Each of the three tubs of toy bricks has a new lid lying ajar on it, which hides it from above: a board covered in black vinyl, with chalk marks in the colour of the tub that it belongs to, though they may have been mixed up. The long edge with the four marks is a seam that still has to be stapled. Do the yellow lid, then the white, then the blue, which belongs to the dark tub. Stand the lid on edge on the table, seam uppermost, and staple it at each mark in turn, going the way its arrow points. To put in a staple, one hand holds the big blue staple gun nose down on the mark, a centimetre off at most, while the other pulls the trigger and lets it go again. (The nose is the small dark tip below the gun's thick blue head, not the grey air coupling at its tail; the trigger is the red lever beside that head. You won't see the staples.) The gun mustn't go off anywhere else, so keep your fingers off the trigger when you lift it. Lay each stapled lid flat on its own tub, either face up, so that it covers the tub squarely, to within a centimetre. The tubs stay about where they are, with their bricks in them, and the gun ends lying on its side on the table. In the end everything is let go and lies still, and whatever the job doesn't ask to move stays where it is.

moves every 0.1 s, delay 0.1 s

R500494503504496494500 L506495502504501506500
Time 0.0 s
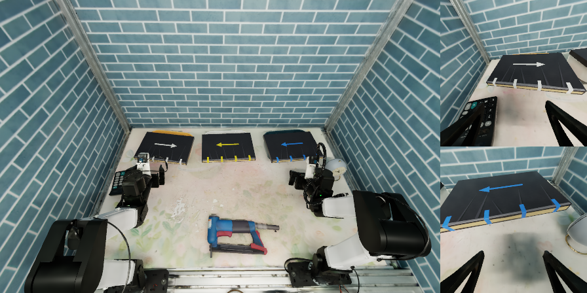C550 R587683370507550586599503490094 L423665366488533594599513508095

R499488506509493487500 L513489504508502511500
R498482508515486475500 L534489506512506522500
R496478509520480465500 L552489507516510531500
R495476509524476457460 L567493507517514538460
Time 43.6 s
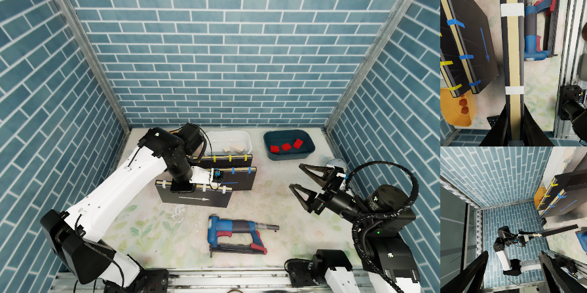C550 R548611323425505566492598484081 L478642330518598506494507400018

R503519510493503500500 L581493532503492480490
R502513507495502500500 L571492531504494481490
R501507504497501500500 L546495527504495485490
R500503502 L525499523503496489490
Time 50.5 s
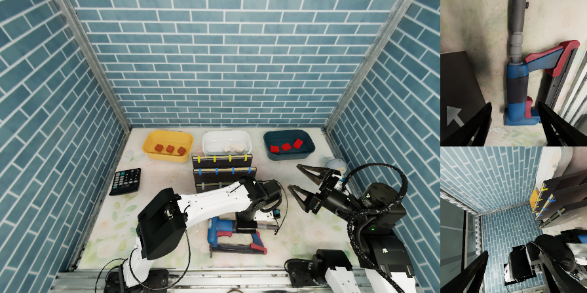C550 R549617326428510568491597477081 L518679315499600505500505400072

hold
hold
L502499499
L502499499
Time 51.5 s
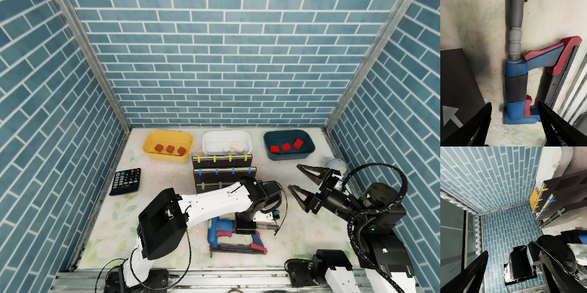C550 R549617326428510568491597477081 L518679315498600504499504400072

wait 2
L501505501
L502510501
L502522501500501500500
L502532501499502501500
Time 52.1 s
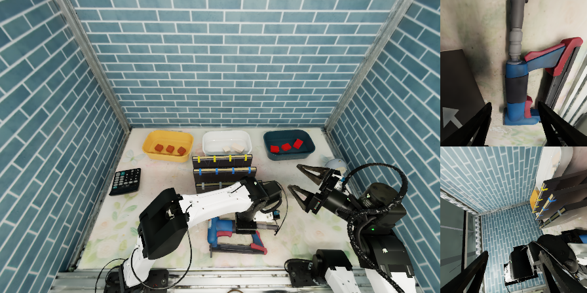C550 R549617326428510568491597477081 L518680315498600504499504400072

L499538500
L499538500
L498529499
L499520500500500499500
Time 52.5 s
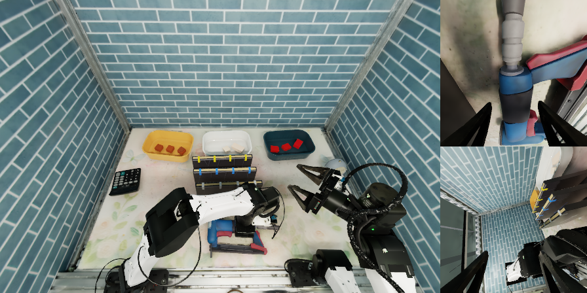C550 R549617326428510568491597477081 L517690315495600503498503400072

L500511501
L500507501
L498506500500500500460
L497506499499500501460
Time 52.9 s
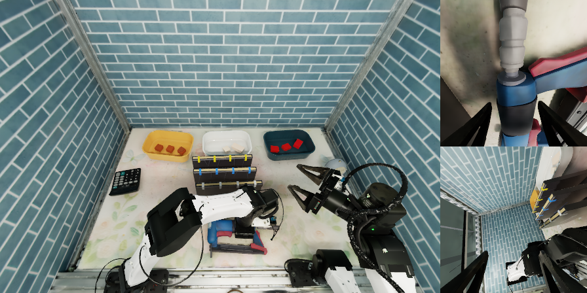C550 R549617326428510568491597477081 L518693315496600504498503400064

L497505499499500501460
L497505499499500501460
L497505499500500501460
L497505499500500501460
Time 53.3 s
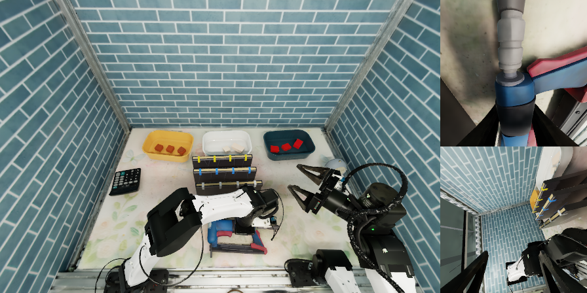C550 R549617326428510568491597477081 L518693315497600503498503400047

L495493498
L494482497499500500490
L491461496500501499490
L487440495501502498490
L487418495505505496490
L492399498511507491490
L500385502517511486490
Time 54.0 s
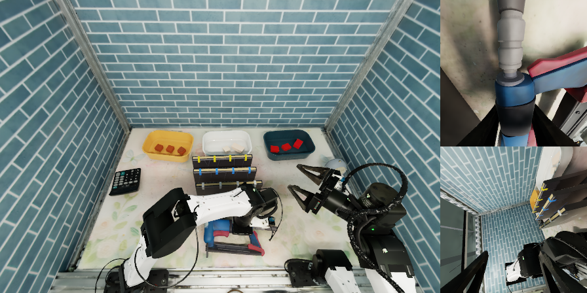C550 R549617326428510568491597477081 L515686313495600503495502400048

L502382502521515485490
L503383503523519484490
L503385505524522483490
L505383515527527479490
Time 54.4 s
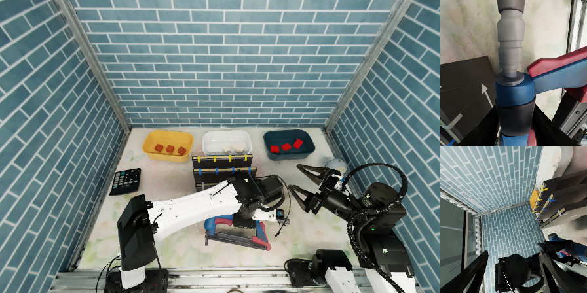C550 R549617326428510568491597477081 L518658314511598518482520404048

L507379524529531475490
L509376533531537471490
L511372541533541466490
L511374543535544463490
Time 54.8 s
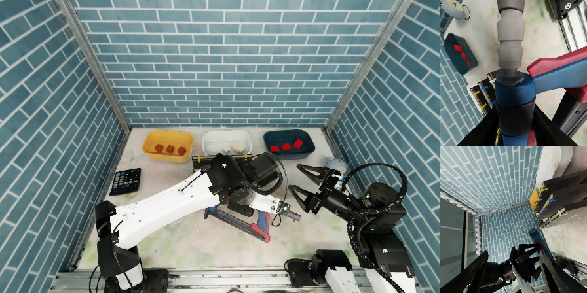C550 R549617326428510568491597477081 L520634320534590528460540418048

L513375539537547461490
L514380530537549458490
L515381523538551455490
L514392515537551452490
